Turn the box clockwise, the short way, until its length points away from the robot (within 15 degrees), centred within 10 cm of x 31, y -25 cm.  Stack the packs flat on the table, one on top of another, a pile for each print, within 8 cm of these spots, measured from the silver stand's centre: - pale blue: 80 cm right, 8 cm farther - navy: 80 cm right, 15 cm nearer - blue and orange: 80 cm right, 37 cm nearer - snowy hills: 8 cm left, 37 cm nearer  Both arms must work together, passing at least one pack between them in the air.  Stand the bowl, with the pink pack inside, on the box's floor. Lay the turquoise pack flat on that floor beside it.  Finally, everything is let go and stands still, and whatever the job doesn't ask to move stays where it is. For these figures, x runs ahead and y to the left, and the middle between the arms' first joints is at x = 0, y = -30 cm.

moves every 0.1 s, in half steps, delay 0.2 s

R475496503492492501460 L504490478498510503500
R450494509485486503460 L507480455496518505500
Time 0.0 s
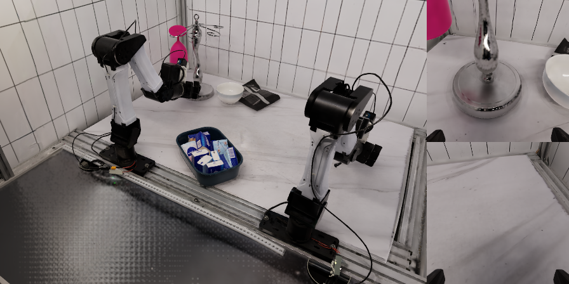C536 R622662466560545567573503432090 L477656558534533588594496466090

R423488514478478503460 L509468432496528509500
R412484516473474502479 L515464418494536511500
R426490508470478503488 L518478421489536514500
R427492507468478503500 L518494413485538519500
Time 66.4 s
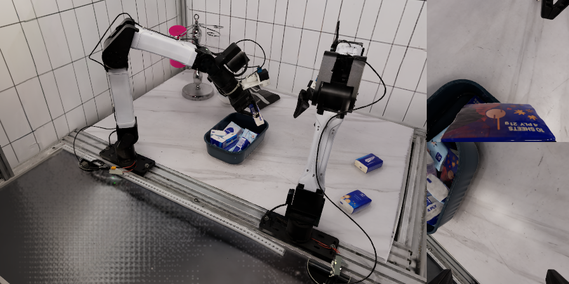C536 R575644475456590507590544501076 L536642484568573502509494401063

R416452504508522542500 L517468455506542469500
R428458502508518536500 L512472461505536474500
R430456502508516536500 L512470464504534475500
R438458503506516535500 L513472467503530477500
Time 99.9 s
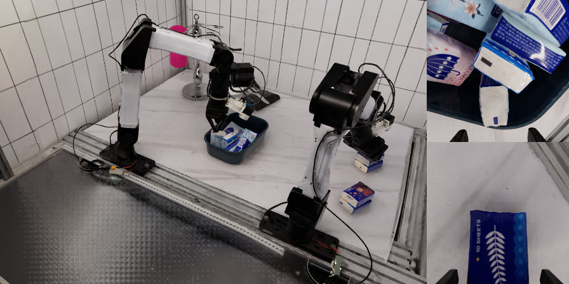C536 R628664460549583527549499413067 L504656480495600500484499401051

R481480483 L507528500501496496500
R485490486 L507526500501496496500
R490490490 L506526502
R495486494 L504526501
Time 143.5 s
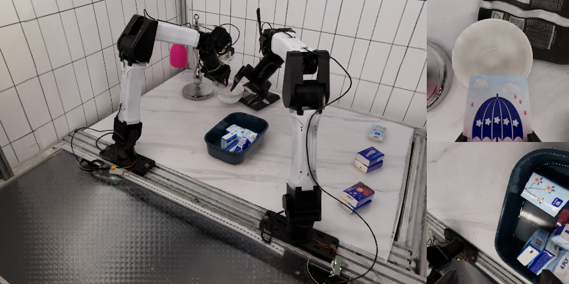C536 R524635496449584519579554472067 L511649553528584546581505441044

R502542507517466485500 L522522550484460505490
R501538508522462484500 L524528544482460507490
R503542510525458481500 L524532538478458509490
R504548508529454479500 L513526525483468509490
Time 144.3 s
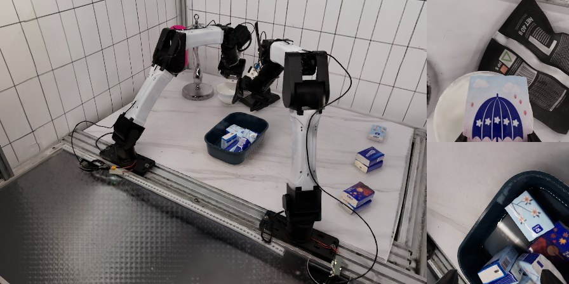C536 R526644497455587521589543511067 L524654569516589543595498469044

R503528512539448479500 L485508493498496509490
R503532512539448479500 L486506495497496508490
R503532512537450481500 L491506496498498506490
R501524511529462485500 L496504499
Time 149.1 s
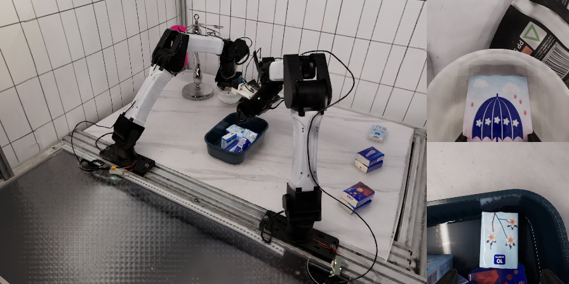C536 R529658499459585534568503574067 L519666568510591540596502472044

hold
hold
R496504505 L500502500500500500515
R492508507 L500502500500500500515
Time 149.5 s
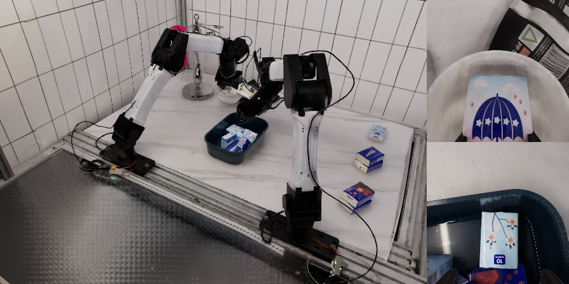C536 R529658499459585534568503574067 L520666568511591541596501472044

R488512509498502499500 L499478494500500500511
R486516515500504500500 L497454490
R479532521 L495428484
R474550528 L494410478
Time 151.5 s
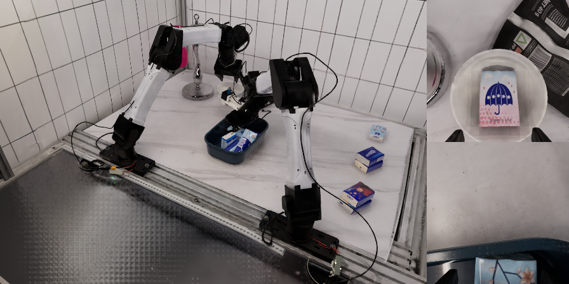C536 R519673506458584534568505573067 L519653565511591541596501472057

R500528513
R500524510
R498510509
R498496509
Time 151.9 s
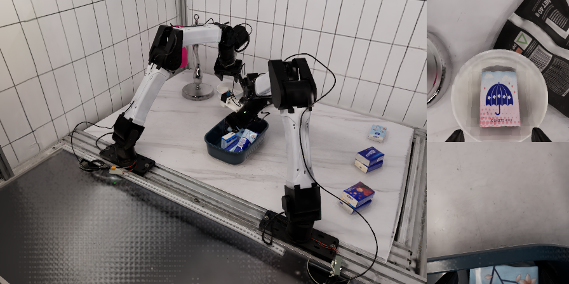C536 R519676506459585533569504572067 L518653565511591541596502472057

R500492507
R500496503
hold
hold
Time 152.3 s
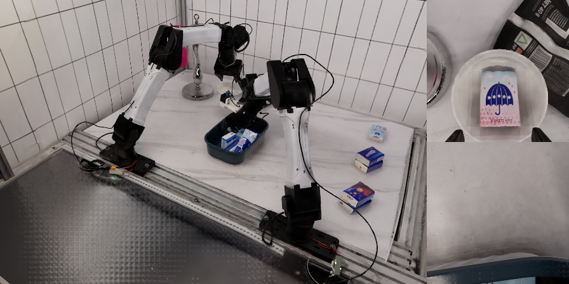C536 R519677508460585535569503572067 L518653565511591541596502472057

hold
hold
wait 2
R500500497499498502467
R500500497499498502467
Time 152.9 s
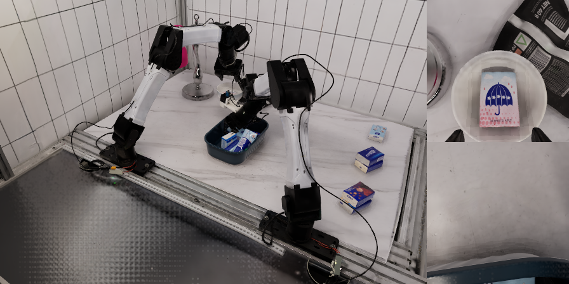C536 R519677508460585535569503572067 L519652565511590541596501472057

R500500497499500502482
R500500497499500502494
R500500497499500502494
R500500497499500502494
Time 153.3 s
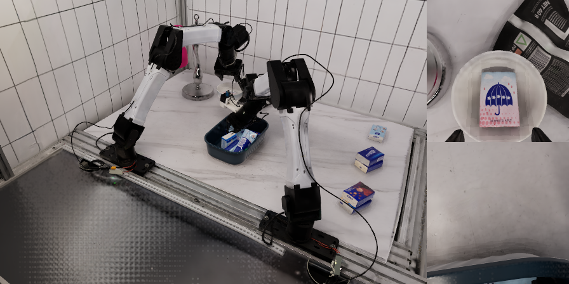C536 R519677508460585535569503572041 L519652565511590541596501472057

R500500497499498502504
hold
R500480497
R500458497
R498418499
R499380502
R499354504
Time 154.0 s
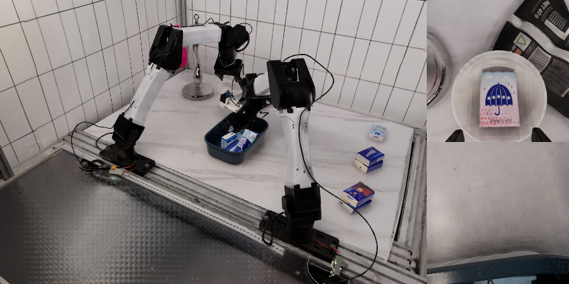C536 R519676507460586532569505572041 L519652565511590541596501472057

R500344500507500500500
R502388494
R504438485
R506478482
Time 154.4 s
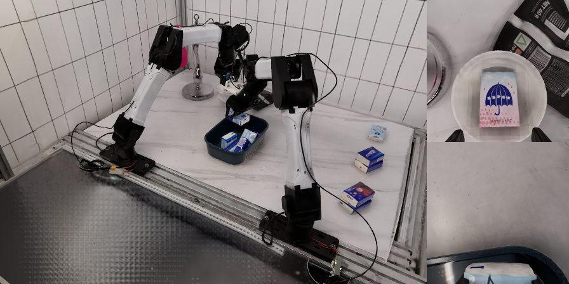C536 R518655510459584536569503572041 L519652565511590541596501472057

R503488487
R502484494
R501482498
R502482501
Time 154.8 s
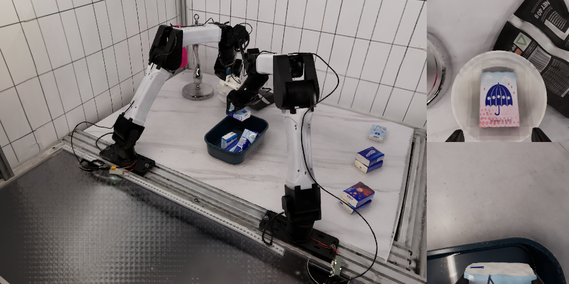C536 R518655508460586533569505572041 L519652566511590541596501472057

R502482504
R502488504
R500494503
hold
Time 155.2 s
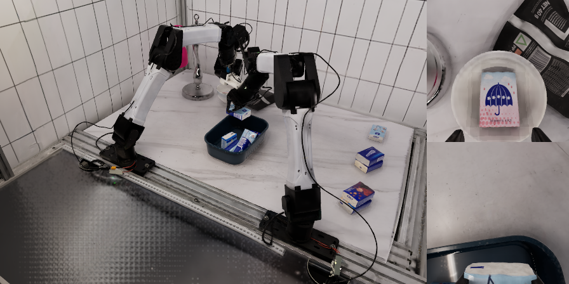C536 R518653507460585534569504572041 L519652566511590541596501472057

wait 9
R529498505501508498500
R558494504501516498500
R583494503501522498500
R598496500498528499500
R595500497498528499500
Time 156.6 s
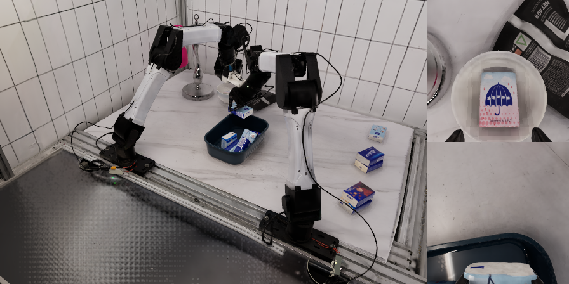C536 R522651508461585536571503570041 L519652566511590541596501472057

R589506495497526500500
R588508494497528500500
R589508495497528500500
R592508495497530500500
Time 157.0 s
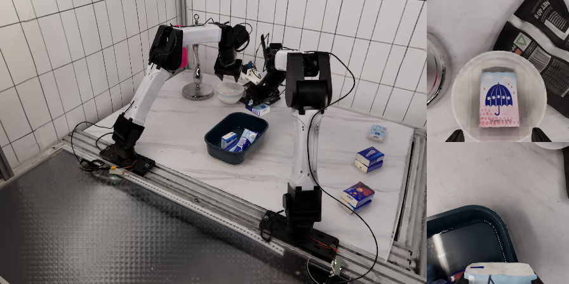C536 R538649509467584543580501560041 L519652566511590541596501472057

R591508497497530500500
R591510497497530500500
R591512497497530500500
R590514494497530500500
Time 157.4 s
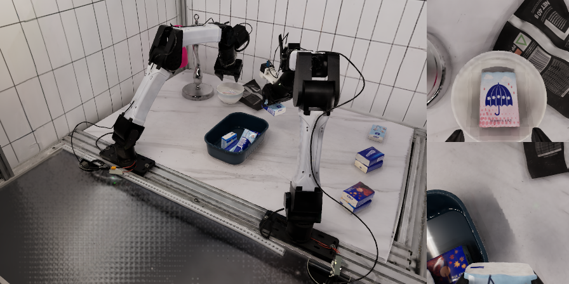C536 R553648510474584548588500548041 L519652566511590541596501472057

R590514494496530502500
R590514494498528503500
R591512497499528502500
R591514499499530502500
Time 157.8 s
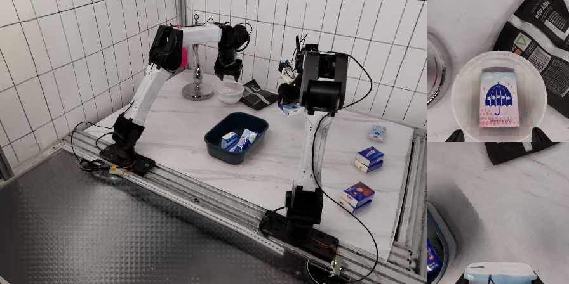C536 R568648510481584552594499535041 L519652566511590541596501472057

R590516501499530502500
R590518504499530502500
R594520506499530502500
R596524510498530503500
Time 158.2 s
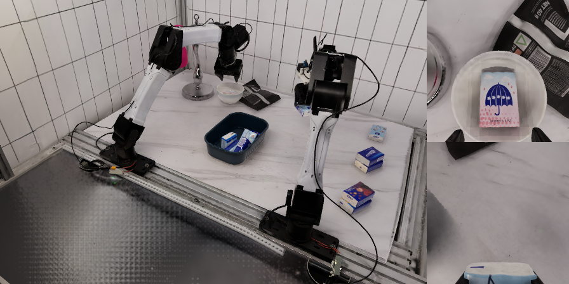C536 R583648509489583555598499522041 L519652566511590541596501472057

R596532510498530503500
R594538509495530504500
R594538506495530504500
R595536507496530505500
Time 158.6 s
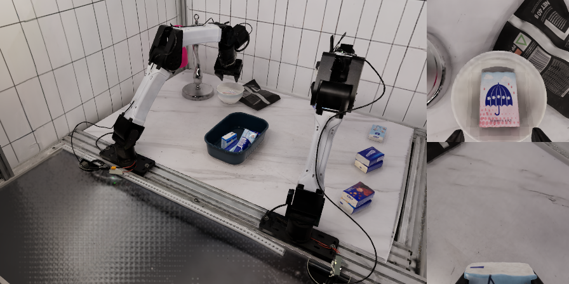C536 R600647510499582558600497506041 L519652566511590541596501472057

R596536506496530505500
R596538506496530505500
R596542506496532505500
R593544503495532506500
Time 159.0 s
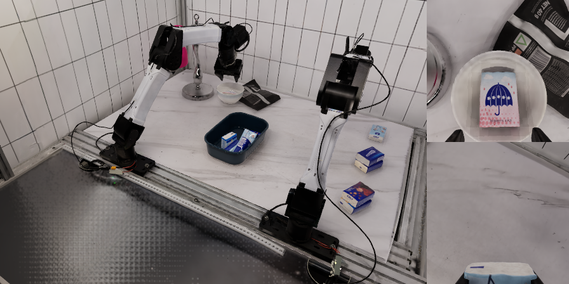C536 R613647510506581558600497494041 L519652566511590541596501472057

R593546503495532506500
R594548502495530506500
R594550499495532506500
R592556495492532507500
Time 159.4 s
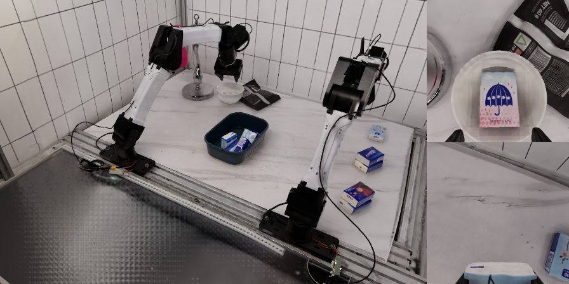C536 R628648512515580559598497480041 L519652566511590541596501472057

R592558495492532507500
R589560495493532510500
R589570492493530510500
R580578491493530510500
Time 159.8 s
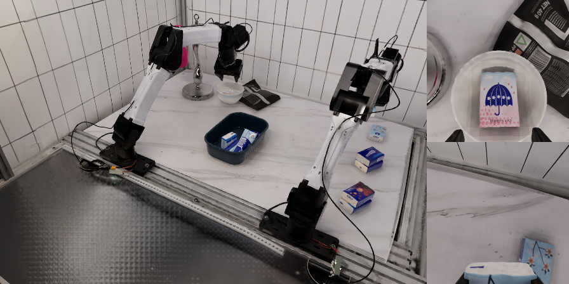C536 R645649513525578557594496465041 L519652566511590541596501472057

R569582489491526511500
R550578491491522511500
R532578492493516510500
R516578492493512510500
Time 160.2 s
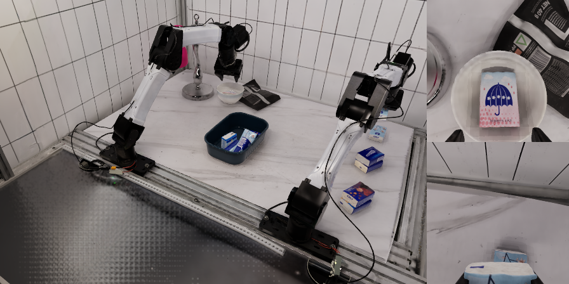C536 R658654513531578555589497454041 L519652566511590541596501472057

R509578494493510510500
R509582494493508510500
R508588493491508508500
R508588493491508508500
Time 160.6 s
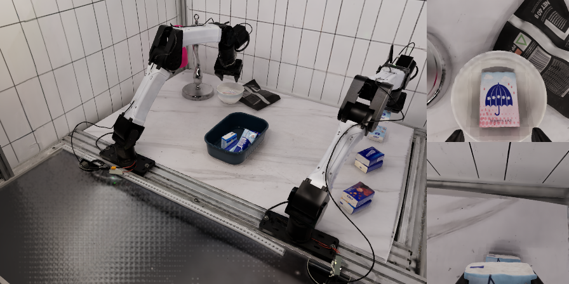C536 R659656513532578554588497452041 L519652566511590541596501472057

R509586492491508508500
R508584493494508508500
R506580492494506508500
R506574492494506508500
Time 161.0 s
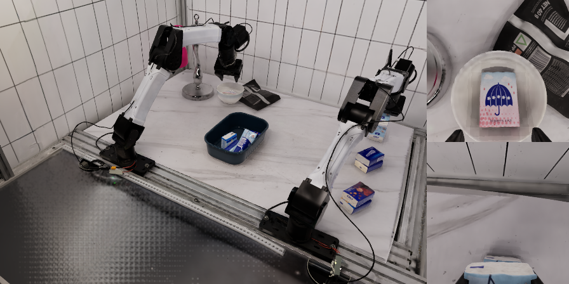C536 R660659513532578553587497452041 L519652566511590541596501472057

R508560493495506506500
R506558495495506506500
R505560494494506508500
R503560492494506508500
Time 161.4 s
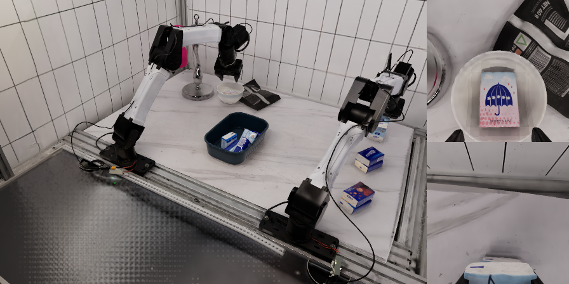C536 R660661513532578553587497451041 L519652566511590541596501472057

R502556491494506508500
R500538493494504505500
R500514497
hold
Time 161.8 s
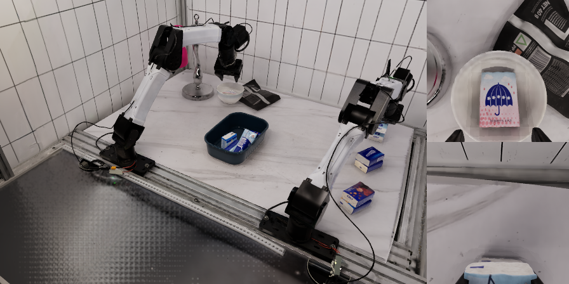C536 R660668512531581551586499450041 L519652566511590541596501472057

R500490503
R500492503
R500492503
R499492502
R499496502
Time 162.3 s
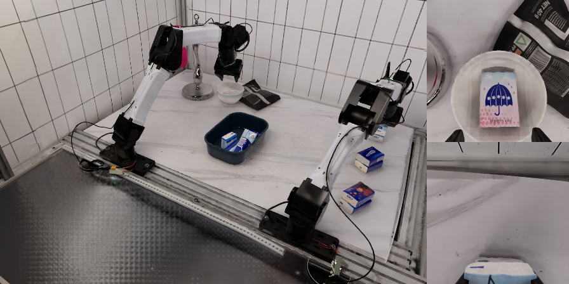C536 R661670512531581550586499449041 L519652566511590541596501472057

hold
hold
hold
hold
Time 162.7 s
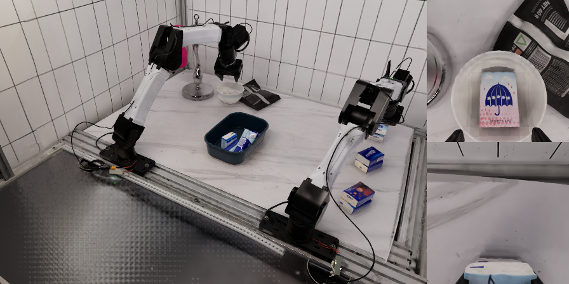C536 R661669512531581550586499449041 L519652566511590541596501472057

hold
hold
hold
hold
hold
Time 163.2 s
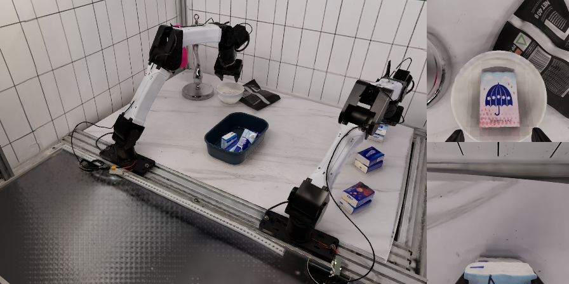C536 R661669512531581550586499449041 L519652566511590541596501472057

R500500500500500500527
R500500500500500500527
R500498500500500500517
hold
hold
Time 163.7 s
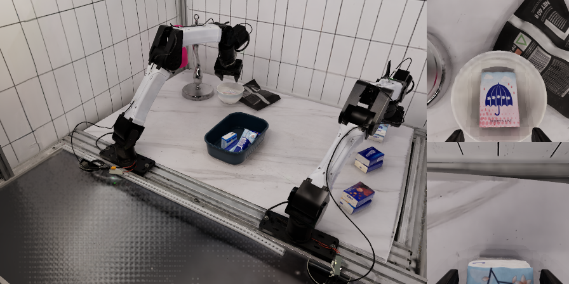C536 R661669512531581550586499449067 L519652566511590541596501472057

hold
R496478492
R491456486
R474424475
R456392466501500498500
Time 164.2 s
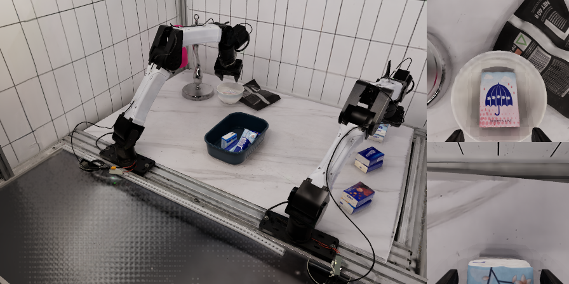C536 R660669512530582549586499449067 L519652566511590541596501472057

R434388465500502497500
R422398468499504494500
R407430477497506498500
R430464486
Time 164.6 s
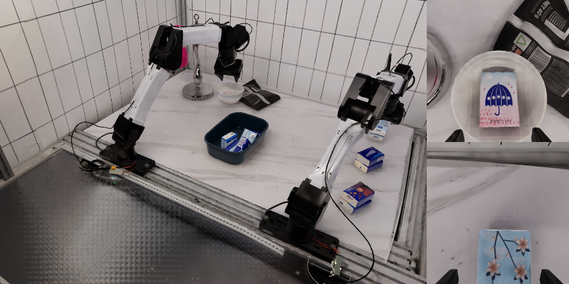C536 R655661506529584546586499448067 L519652566511590541596501472057

R435476486496506499500
R436474479497508498500
R420468469495510496500
R441454482502508494500
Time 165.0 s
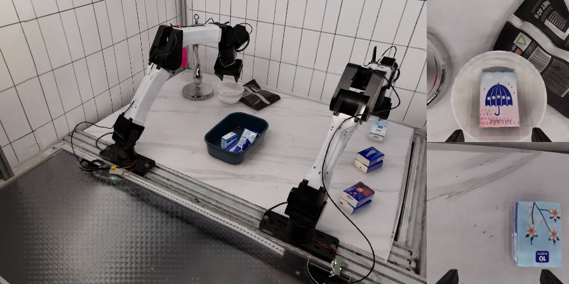C536 R642659504528587542586497449067 L519652566511590541596501472057

R439448491503508492500
R437456484502510494500
R423466472497510498500
R439468478500508497500
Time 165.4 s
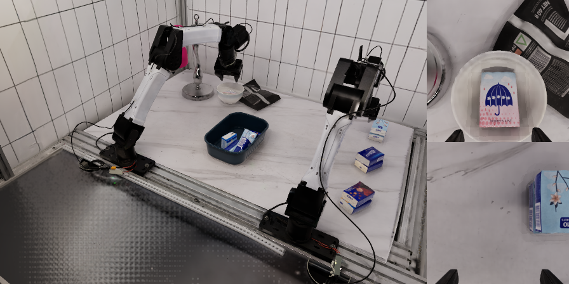C536 R631658501528588538585495447067 L519652566511590541596501472057

R437466477498508499500
R433470469497512498500
R418474462493512500500
R433474469494508498500
